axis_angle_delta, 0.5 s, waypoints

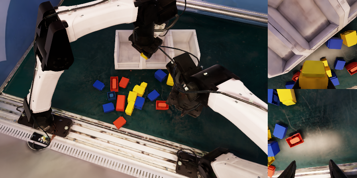R 174 -166 115, 18 2 -98, -18 -98 -5, 55. L 335 1 138, 12 -5 -99, -41 -91 0, 32. Camera -87 -78 699, 42 13 -90, 28 -96 -1

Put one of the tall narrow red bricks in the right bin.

right position: -7.0 15.7 -2.8; rotation: 0.03 0.41 -0.91 20.2; gripper: 5.4
left position: 8.3 8.3 -1.0; rotation: -0.02 -0.03 1.00 33.5; gripper: 0.0
